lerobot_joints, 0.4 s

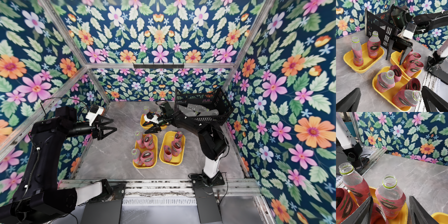R joints 32 105 77 -12 -67 -39, 296 56 222, -23 94 -27, 97 24 0, 53. L joints 14 75 83 -79 65 51, 267 209 336, 33 -84 -42, -84 -47 29, 85. Camera -56 -50 803, 63 -7 -78, -11 -99 0
{"right_j1.pos": 32.2, "right_j2.pos": 105.3, "right_j3.pos": 77.0, "right_j4.pos": -12.1, "right_j5.pos": -67.0, "right_j6.pos": -38.7, "right_grip.pos": 57, "left_j1.pos": 13.7, "left_j2.pos": 75.2, "left_j3.pos": 83.2, "left_j4.pos": -78.8, "left_j5.pos": 64.5, "left_j6.pos": 51.4, "left_grip.pos": 92}

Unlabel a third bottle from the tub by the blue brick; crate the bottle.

{"right_j1.pos": 35.1, "right_j2.pos": 106.6, "right_j3.pos": 75.7, "right_j4.pos": -4.0, "right_j5.pos": -64.4, "right_j6.pos": -33.5, "right_grip.pos": 58, "left_j1.pos": 11.1, "left_j2.pos": 76.4, "left_j3.pos": 84.9, "left_j4.pos": -74.5, "left_j5.pos": 63.8, "left_j6.pos": 47.8, "left_grip.pos": 93}
